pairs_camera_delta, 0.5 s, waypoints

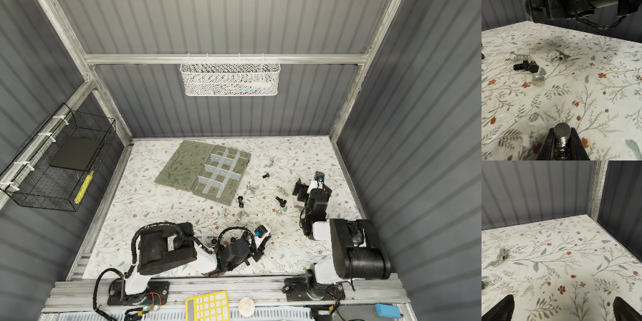R 297 96 907, 22 -56 80, 97 20 -12, 94. L 101 293 835, 76 -26 59, 60 63 -49, 15. Camera 874, -1 -63 -77

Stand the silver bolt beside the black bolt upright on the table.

R: position x=+0 y=+0 z=+0 | L: position x=+1 y=+0 z=+0 rotation rx=+0.8 ry=+2.1 rz=-2.0 grip=-15
